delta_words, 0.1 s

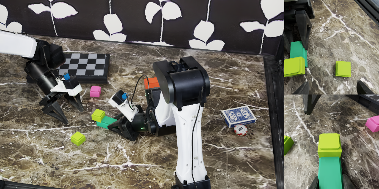R -91 922 883, -83 43 36, 40 2 92, 31. L -211 863 868, 60 66 -45, -57 -5 -82, 65. Camera 937, 0 67 74, 100 0 0

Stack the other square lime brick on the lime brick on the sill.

R right 1 down 3 near 1 tipnear 1 tipright 1 close 31 L left 13 up 3 near 12 tipaway 1 cw 3 tipright 2 open 1
